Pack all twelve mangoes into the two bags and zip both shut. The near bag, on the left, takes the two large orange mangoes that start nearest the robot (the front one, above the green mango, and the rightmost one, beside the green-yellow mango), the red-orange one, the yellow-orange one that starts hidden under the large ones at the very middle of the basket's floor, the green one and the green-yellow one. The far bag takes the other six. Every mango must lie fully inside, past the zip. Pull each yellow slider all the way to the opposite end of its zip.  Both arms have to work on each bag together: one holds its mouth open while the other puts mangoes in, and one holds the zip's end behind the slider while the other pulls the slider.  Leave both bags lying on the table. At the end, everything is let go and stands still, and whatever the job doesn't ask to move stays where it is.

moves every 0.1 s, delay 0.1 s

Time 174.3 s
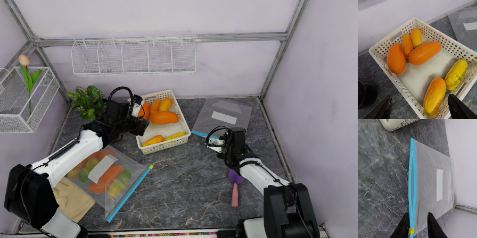C551 R545696376484564575527430566028 L458672386529566569590505457072

R497495503504497500500 L498509495494498497500
R498497501503498500500 L497507497495498499500
L496507498496498500500
R500502498 L496505499497499500500
R500503498 L497503501
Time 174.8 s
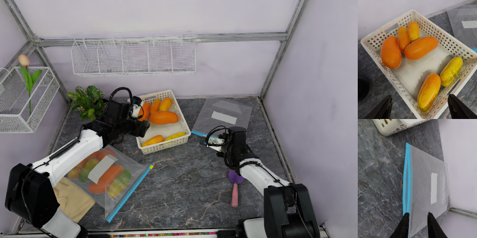C551 R544694378482561577525427563028 L458673385531568566591500458072

R501502499 L497502501
L499501501
hold
hold
hold
hold
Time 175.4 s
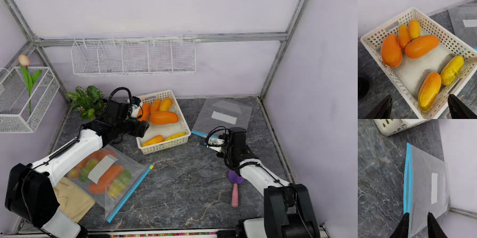C551 R544694377482561577525427563028 L458674385530569566591499459072

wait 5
R496512508
R492522517
R489530524
R489528526501502500500
R489514526504502500500
